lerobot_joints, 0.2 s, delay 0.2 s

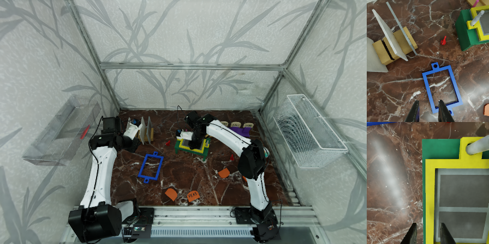R joints 41 122 113 -71 -7 -33, 331 5 132, 5 21 -98, 96 -28 -1, 27. L joints 11 69 70 -61 19 31, 290 294 233, 51 -25 -82, -44 -90 0, 22. Camera -115 62 886, 64 -1 -77, 0 -100 1
{"right_j1.pos": 40.6, "right_j2.pos": 122.4, "right_j3.pos": 113.4, "right_j4.pos": -70.9, "right_j5.pos": -7.0, "right_j6.pos": -33.2, "right_grip.pos": 28, "left_j1.pos": 11.3, "left_j2.pos": 69.3, "left_j3.pos": 70.3, "left_j4.pos": -60.7, "left_j5.pos": 18.8, "left_j6.pos": 30.6, "left_grip.pos": 23}

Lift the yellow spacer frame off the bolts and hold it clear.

{"right_j1.pos": 41.0, "right_j2.pos": 121.5, "right_j3.pos": 107.1, "right_j4.pos": -64.2, "right_j5.pos": -6.4, "right_j6.pos": -32.8, "right_grip.pos": 28, "left_j1.pos": 11.3, "left_j2.pos": 69.3, "left_j3.pos": 70.3, "left_j4.pos": -60.7, "left_j5.pos": 18.8, "left_j6.pos": 30.6, "left_grip.pos": 24}
